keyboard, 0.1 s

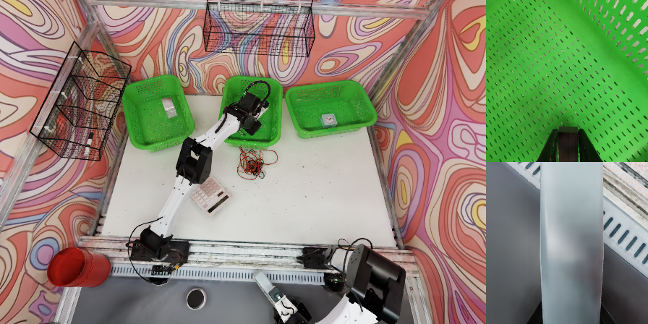R 133 942 -43, -30 86 41, 79 -2 61, 36. L 51 928 671, 27 85 46, 71 15 -69, 17. Camera 963, 1 89 46, 100 -1 0

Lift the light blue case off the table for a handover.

R> a2 r12 w6 q1 x36 L> x17
